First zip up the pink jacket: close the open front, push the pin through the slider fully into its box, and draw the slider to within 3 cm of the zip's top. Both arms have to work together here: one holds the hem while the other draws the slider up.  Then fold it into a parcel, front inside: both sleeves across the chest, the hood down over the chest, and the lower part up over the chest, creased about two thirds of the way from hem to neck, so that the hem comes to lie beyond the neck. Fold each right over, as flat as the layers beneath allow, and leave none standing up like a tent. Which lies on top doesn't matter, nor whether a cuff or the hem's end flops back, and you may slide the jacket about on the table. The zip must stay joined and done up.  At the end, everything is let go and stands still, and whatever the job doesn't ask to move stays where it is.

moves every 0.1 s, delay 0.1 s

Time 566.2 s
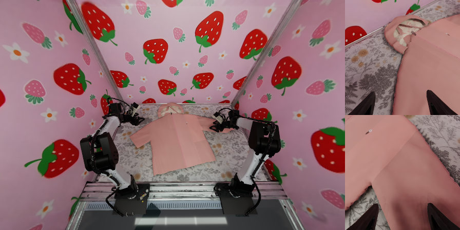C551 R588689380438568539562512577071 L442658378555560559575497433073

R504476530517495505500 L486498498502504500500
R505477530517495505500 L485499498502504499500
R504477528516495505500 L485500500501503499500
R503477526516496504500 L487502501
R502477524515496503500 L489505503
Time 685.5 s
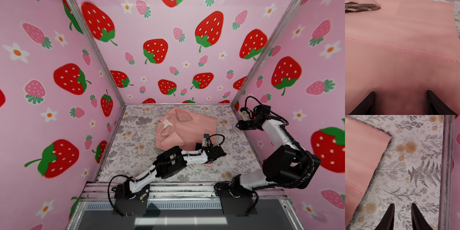C551 R623660359495588548600501510026 L561693342506560580600501492073

L501493501501498494490
L502493501501497494490
L502493501501497494490
L502493501501497494490
L502493501501497494490
L502493501501497494490
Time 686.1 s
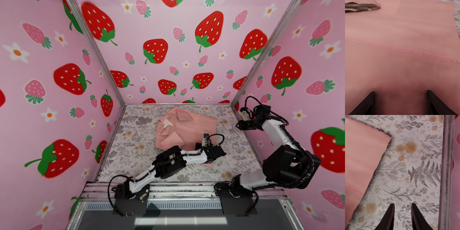C551 R623660359495588548600501510026 L561693341507560579600500492073

L501494502501497495490
L501495502501498497490
L500496502502498498490
L500496502
L499496502
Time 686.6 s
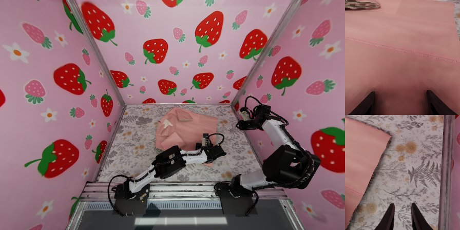C551 R623660359495588548600501510026 L562693341508561579600496493073

L499497502
L499497502
L499497502
L499497502
L499497502
L499497502
L499497502
L499497502
L499497502
L499497502
L499498501
L500498501
hold
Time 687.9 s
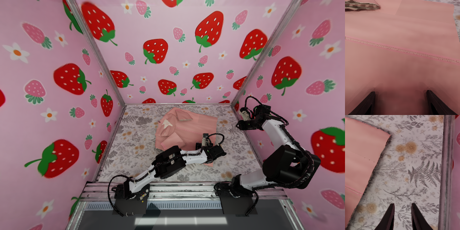C551 R623660359495588548600501510026 L561692342507560580600496494073

hold
L500496500499501498490
L500493500499501497490
L498479501497501492490
L497467502496501487490
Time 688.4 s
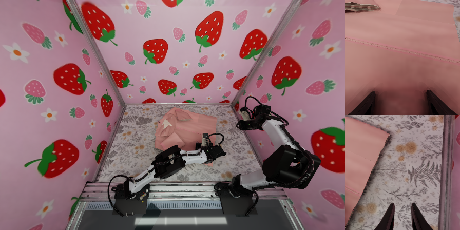C551 R623660359495588548600501510026 L560689341508559580600495494073

L495459503494501484490
L495457505493501481490
L494461505492501481490
L493466504491502481490
L492471501490503479490
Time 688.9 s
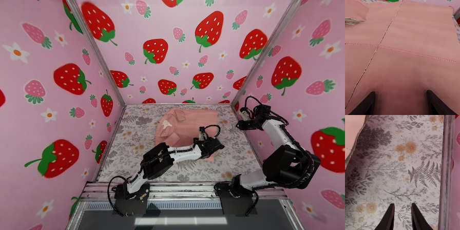C551 R623660359495588548600501510026 L555671344517560578597477496073

L491473499490503477490
L490474498490503475490
L491473499490503474490
L491474499489504473490
L490474499489504473490
